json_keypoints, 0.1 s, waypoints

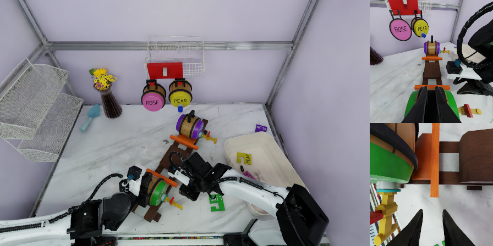R 189 -56 87, 16 46 -87, 88 -47 -9, 33. L 185 72 212, 85 -45 -28, -46 -89 0, 14. Camera -126 -55 884, 64 -1 -77, -2 -100 0
{"right": {"points": [169.6, -111.4, 191.3, 165.6, -43.3, 89.0, 212.4, -68.6, 84.3]}, "left": {"points": [82.6, 125.5, 245.5, 176.8, 56.8, 212.4, 192.7, 87.0, 212.4]}}

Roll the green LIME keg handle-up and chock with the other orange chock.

{"right": {"points": [167.2, -116.2, 191.6, 161.7, -48.1, 89.3, 209.4, -73.7, 84.2]}, "left": {"points": [91.9, 119.6, 250.6, 184.7, 51.9, 212.1, 199.8, 80.9, 211.6]}}
